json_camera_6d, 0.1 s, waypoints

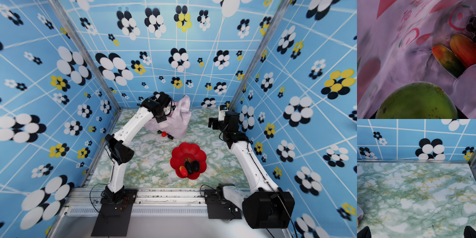R 253 3 703, -1 -35 94, 100 -1 0, 92. L -134 -30 763, -13 8 99, 38 93 -3, 66. Camera 799, 0 -64 -77
{"right": {"position": [0.253, 0.003, 0.703], "rotation": [-0.008, -0.937, -0.349, 1.000, -0.010, 0.003], "gripper": 0.092}, "left": {"position": [-0.134, -0.030, 0.763], "rotation": [0.918, -0.368, 0.149, 0.375, 0.927, -0.026], "gripper": 0.066}}

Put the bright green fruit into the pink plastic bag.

{"right": {"position": [0.253, 0.003, 0.702], "rotation": [-0.006, -0.938, -0.345, 1.000, -0.006, -0.001], "gripper": 0.092}, "left": {"position": [-0.204, -0.004, 0.859], "rotation": [0.874, -0.198, 0.445, 0.251, 0.966, -0.063], "gripper": 0.027}}
